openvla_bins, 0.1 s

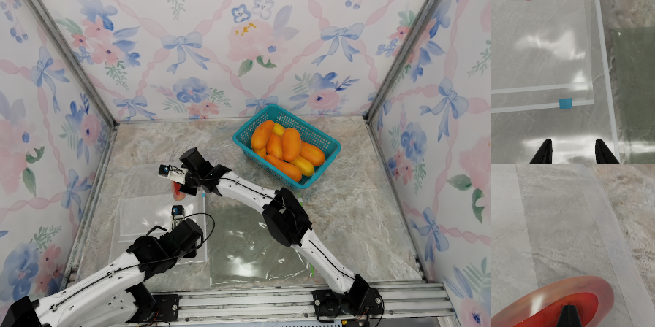R -247 65 977, -70 12 70, 15 -94 32, 0. L -191 242 849, 3 5 100, 100 -4 -3, 37. Camera 918, -1 -55 -84

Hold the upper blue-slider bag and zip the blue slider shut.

128 128 128 128 128 128 0 129 128 128 128 127 128 100
